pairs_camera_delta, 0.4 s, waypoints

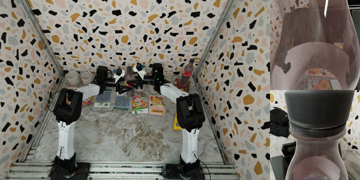R -34 -68 869, -97 -6 22, 20 -74 64, 60. L -33 -42 899, 99 4 13, 5 77 -63, 86. Camera 875, 2 -63 -77

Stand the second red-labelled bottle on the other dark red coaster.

R: position x=+0 y=-1 z=-2 rotation rx=+0.6 ry=-0.1 rz=+0.0 grip=-22 | L: position x=-26 y=+2 z=-3 rotation rx=-1.0 ry=+0.4 rz=+0.5 grip=+9
